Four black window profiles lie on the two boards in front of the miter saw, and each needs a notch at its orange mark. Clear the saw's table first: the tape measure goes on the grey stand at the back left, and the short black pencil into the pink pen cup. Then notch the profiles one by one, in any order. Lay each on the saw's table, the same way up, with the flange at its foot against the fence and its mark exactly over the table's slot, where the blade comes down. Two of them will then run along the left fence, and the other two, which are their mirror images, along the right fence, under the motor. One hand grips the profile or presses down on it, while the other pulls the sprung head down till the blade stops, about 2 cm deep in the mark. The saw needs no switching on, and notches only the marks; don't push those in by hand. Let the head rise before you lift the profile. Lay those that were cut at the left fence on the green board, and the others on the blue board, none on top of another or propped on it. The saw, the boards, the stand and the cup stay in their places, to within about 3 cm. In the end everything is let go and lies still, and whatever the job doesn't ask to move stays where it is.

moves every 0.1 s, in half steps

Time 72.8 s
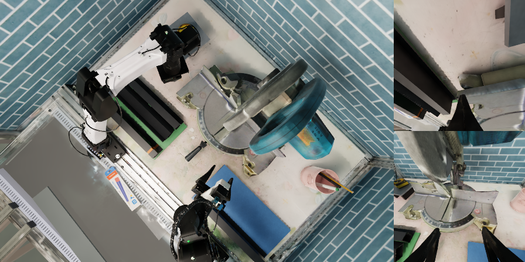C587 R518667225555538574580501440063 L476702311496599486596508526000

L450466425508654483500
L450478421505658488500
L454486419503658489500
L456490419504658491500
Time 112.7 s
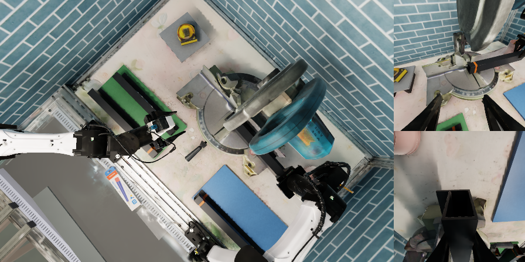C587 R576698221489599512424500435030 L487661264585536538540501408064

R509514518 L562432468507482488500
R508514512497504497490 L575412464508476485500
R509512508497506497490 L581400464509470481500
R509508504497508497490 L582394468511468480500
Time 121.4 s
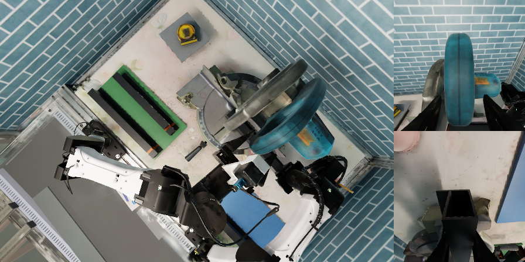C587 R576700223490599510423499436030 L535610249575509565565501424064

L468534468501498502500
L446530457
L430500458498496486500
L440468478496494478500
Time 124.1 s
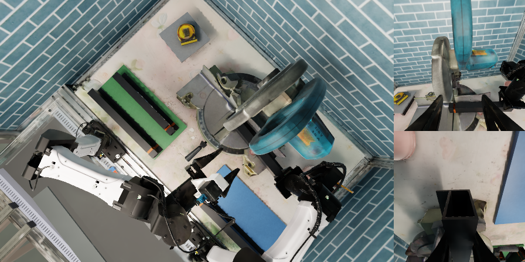C587 R575699217492599511420500439030 L516626239577513562562505422059

R475462345504486505490 L362572535477518513500
R474470329504478507490 L367582550471520516500
R470476330506470507490 L373602551469520523500
R466482335507464509490 L379616549464518527500
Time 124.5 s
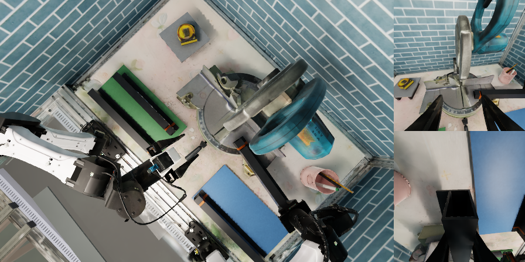C587 R578697188494599509417501444030 L493634249581524554556497417059

R460484339507460510490 L382626544462514527500
R460496358509460510490 L377630543456508527500
R454510374508460512490 L375628542453500526500
R449538423510460514490 L373628542448490523500
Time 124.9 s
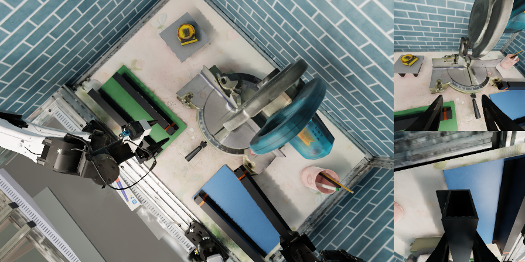C587 R578698162494600508419500441030 L472648259579541546556483419059

R455558465512464511490 L371630543444480524500
R460560497513468509490 L369634545441466525500
R466554512512472507490 L367632544436454524500
R471530516512476507490 L370632541427440527500
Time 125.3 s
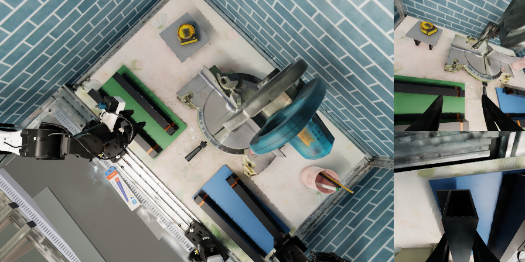C587 R577708158493600507423499436030 L451663271566558547573465441059

R471514516513478509490 L369630537419430529500
R466504514512480511490 L381618528415422528500
R460504511511480516490 L391612512410422528500
R456504513511480518490 L408602499409426524500
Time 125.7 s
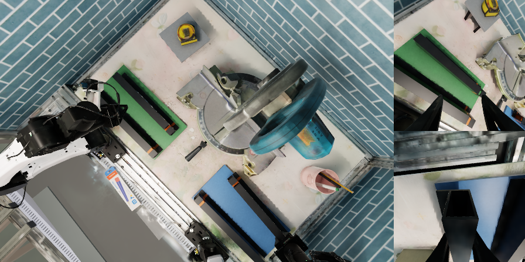C587 R579709159497600508424502435030 L431678282534583545593463500059

R453504511509480518490 L420592498408424522500
R454502513509482518490 L426578496411424517500
R460500511509486516490 L427568498417422515500
R471498508508490512490 L423570499430434511500
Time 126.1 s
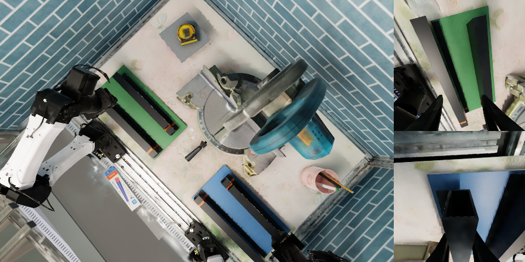C587 R574709160491599510428500431030 L416692287509599513582486556059

R483498505504494507490 L422574497444448510500
R490498503 L437568491464472506500
L452562485480494502500
L477540484489506499500
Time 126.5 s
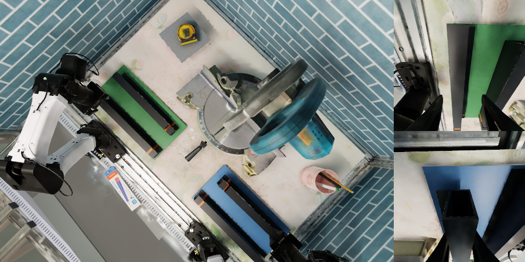C587 R573709160488599512430500429030 L406701288505600497568499573059

L492524486494510500500
L501514487494510500500
L501514483492508500500
L501514481489506499500
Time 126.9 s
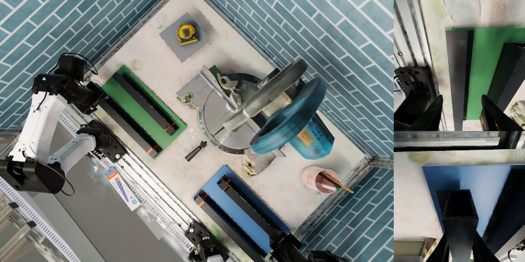C587 R572709160488599512430500429030 L405702289505600498569498572059

L500514479489504499500
L501512481490504501500
L500508485494502500500
L501504489
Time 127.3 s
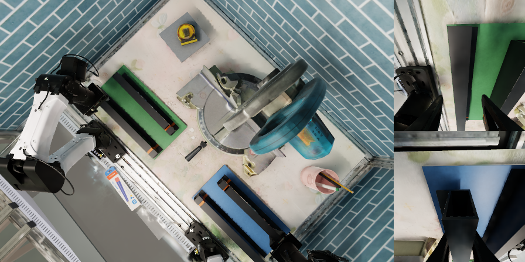C587 R572709160488599512430500429030 L405704288505600495571500571059

L500502492
L500500494
L499498496
hold
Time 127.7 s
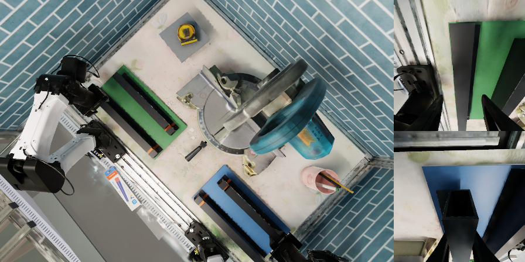C587 R572709160488599512429499429030 L405704287504600494571501571059

hold
hold
hold
R502508499 L501518502
R502516499 L501536502
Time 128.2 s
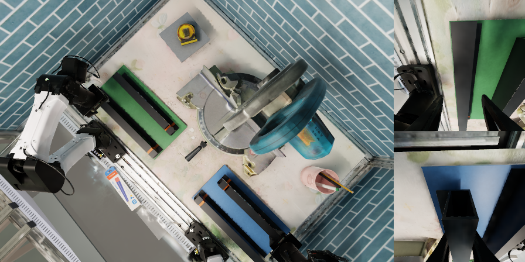C587 R572710160487599512429499429030 L405705286504600493571502571059

R504526499497500497490 L501560504
R506532500 L501572510
R509532502496500495490 L501564518506500500500
R511532503498500494490 L503548524510500499500
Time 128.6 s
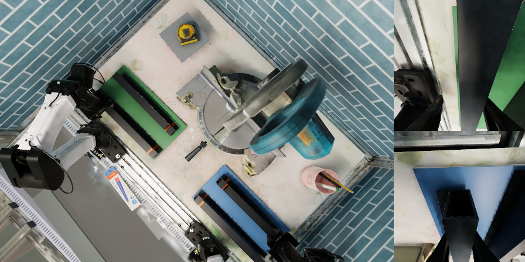C587 R572714160488599511429499430030 L405716283504599489571505570059

R511524503498500494534 L502526529512500499460
R511518503499500496534 L503512524510498499460
R511510503498498499529 L501506518506500500461
R511510503 L500506515504500501471
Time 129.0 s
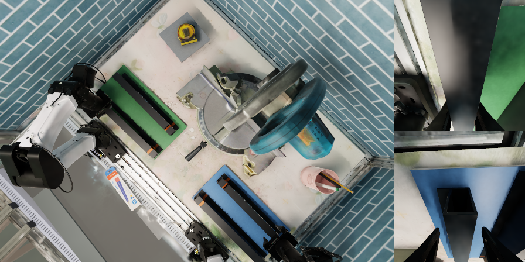C587 R572715160489599511428500430063 L405717285505599491571502571030

R511488503 L498506515504500501471
R511468503 L498506515504498501471
R507418509498494492500 L499486513
R500374515499490488500 L501466512
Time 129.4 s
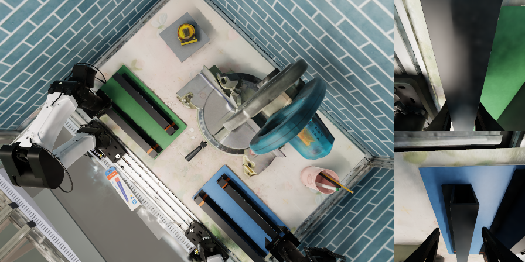C587 R572709161490599511429500429063 L405717285505599492571502571031

R467366551501464460500 L503416518504500499490
R436380581503442439500 L505368517
R409406603502424425500 L544364523499500498490
R416424607501420416500 L580386519493502496490
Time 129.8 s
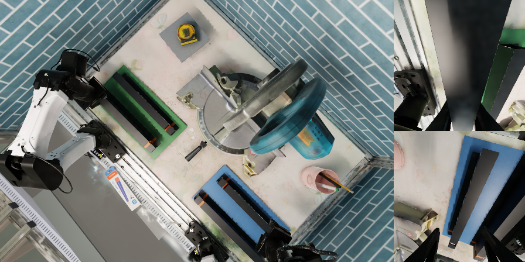C587 R558690175514598517459521411063 L409700293505600499573497568030

R436432610502424410500 L620438520485500498490
R445432615506428405500 L636472532483492499490
R448426619510434404500 L647488548489486497490
R449422622516438402500 L652488561496484495490
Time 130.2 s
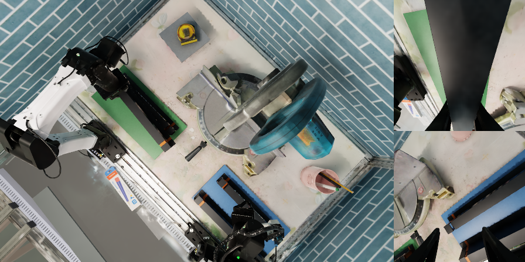C587 R539683194539585535520529406063 L430696299501600491577505563030

R448418625520444403500 L658486572502484491490
R443414628525446404500 L662484573504486491490
R441410629527446405500 L659486569502488491490
R438406632528446407500 L655488564500490492490
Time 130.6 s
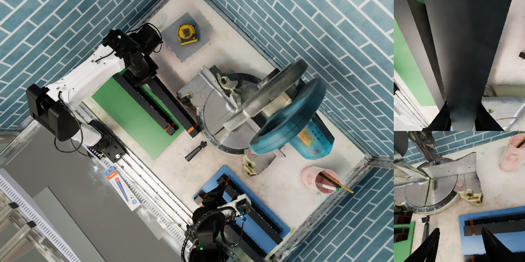C587 R524678212550563559566516427063 L455696312503600494577502564030

R454414609528460423500 L635490549498492492490
R466420586527470440500 L613492532496492495490
R491432555525488462500 L598496516493492498490
R501444533520496476500 L594496511493494498490
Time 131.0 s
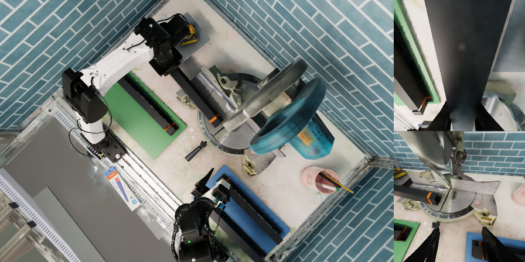C587 R517672223551546572581501442063 L475698320505600495576499565030

R507458519517502485500 L582498504493494498490
R506468513514504490500 L566500500491494498490
R505472511512504492500 L535496492492494500490
R505476509513504494500 L514494492494494500490
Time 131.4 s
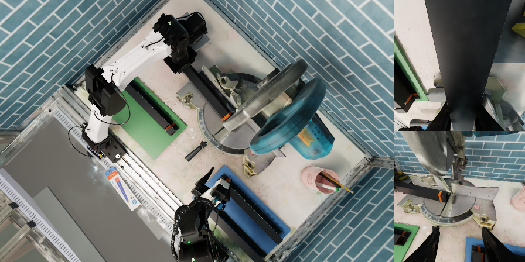C587 R518670224553542574582499442063 L485699322505600494576500565030

R505480509512504497500 L502492487494494502490
R504486505508504498500 L503492489496494499490
R501490504 L506490490
R501494502 L506490492
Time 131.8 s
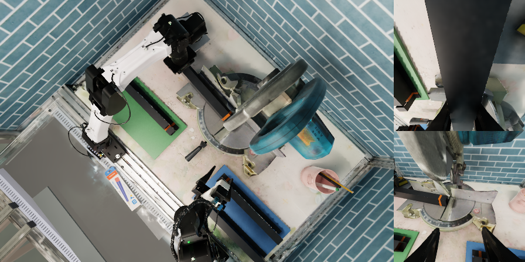C587 R518668225555538574580499441063 L485699322504600493575501566030

L507492494
L507492496
L507496496
L505498496
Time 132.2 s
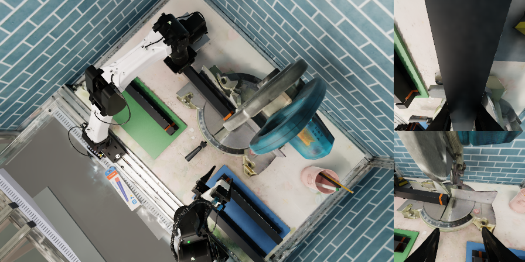C587 R518668225555538574580499441063 L485698321505600493574501567030

hold
hold
hold
hold
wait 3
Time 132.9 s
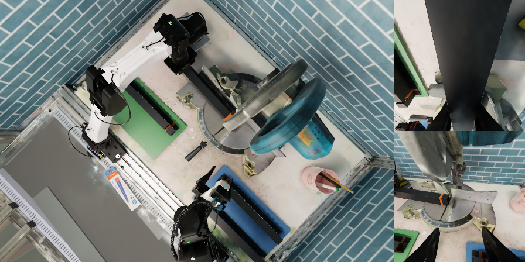C587 R518667225555538574580500441063 L485698321505600492574501567030

hold
hold
hold
R502480508502502499500 L508504500
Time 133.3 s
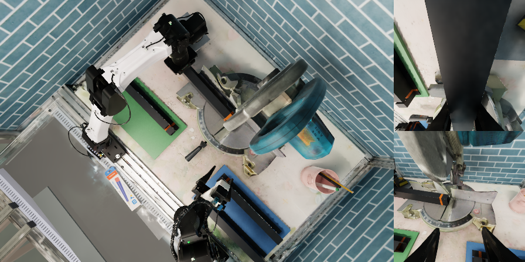C587 R518667225555538574580499441063 L486698321505600492574501567030

R504460515504504499500 L516508499499502498490
R513410532507512494500 L524512497
R520376540510518491500 L527516494497500497490
R530350546511524487500 L523514493
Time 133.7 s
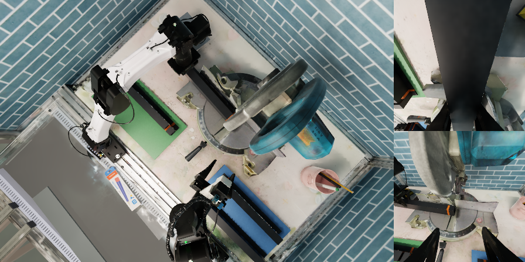C587 R518651232558533575578503438063 L489700320506599491575502566030

R537344542508528485500 L520510496
R539352537505530482500 L515506500499496498490
R539360535501530483500 L513506502
R534400524498526484500 L509504502
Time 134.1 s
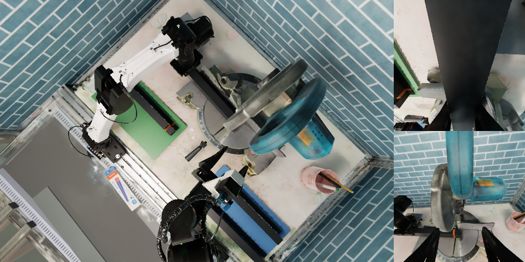C587 R522623242568523570570507429063 L490701320506599490574502567030

R529430515494522485500 L506502500
R521478500488516489500 L504502501
R515500496487510491500
R513512494490508493500
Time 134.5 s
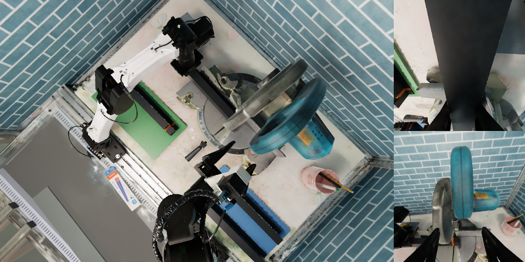C587 R524616243573521565566504425063 L491702320506599490574502567030

R511512495492506494500
R510508497495504495500
R510510497495504497500
R508510498495504497500
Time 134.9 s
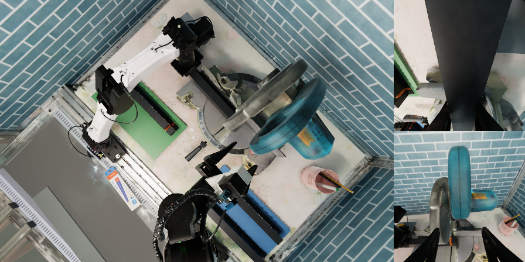C587 R525616243574521564565502424063 L491702320506599490574502567030

R504510499
R502508501
R501508502
R499508502
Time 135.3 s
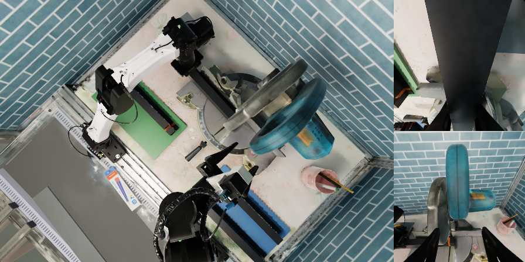C587 R525617243575521563564501423063 L491702320506599490574502567030

R499506502
hold
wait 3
R508490506
R516480512
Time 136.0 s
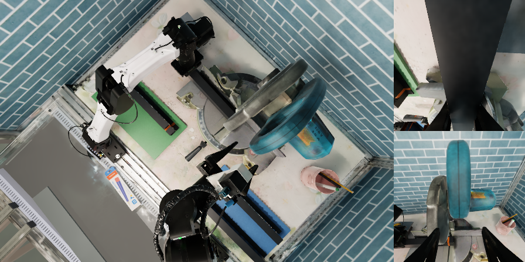C587 R526618243575521562564499423063 L491702320506599490574502567030

R530466525
R536448533
R535454536504494501500
R529470535502492501500
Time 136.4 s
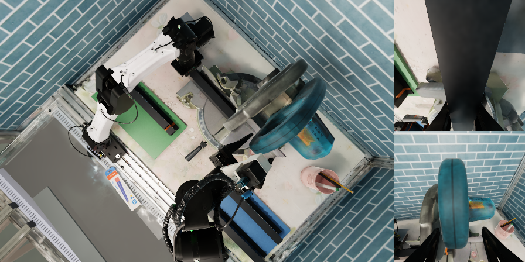C587 R533613248578521560561499421063 L491702320506599490574502567030

R521486531501490502500
R516490533502490501500
R507486523504490501460
R498480515507492502460
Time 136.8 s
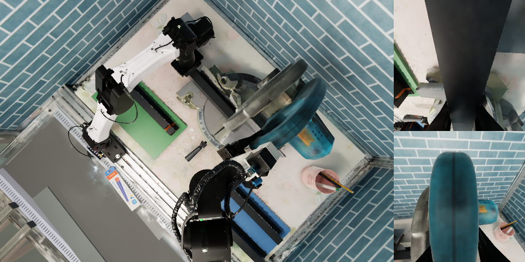C587 R536615252576523560563497422038 L491702320506599490574502567030

R494476510511492501470
R501474498508498500484
R501474498508498500485
R501474498508498500485
R493484491508498500490
R485492485508498500490
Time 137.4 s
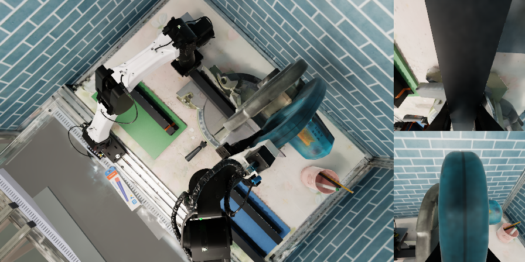C587 R536615252575523562564498423031 L491702320507599490574502567030

R469516471510498497490
R457540458510500497490
R440568442507500496490
R429590433503500497490
